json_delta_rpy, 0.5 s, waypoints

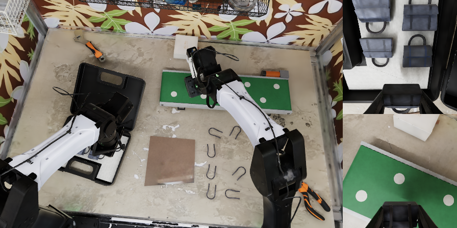R 493 -62 96, 46 18 -87, 42 -91 3, 44. L 261 201 65, 1 10 -99, 97 -23 -1, 45. Camera 62 -3 875, 37 2 -93, 8 -100 1

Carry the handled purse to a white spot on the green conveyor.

{"right": {"position": {"x": 3.8, "y": 5.5, "z": -3.5}, "rotation": {"roll": 1.6, "pitch": 0.0, "yaw": 1.2}, "grip": 0.36}, "left": {"position": {"x": -0.1, "y": 0.1, "z": 0.0}, "grip": 0.39}}
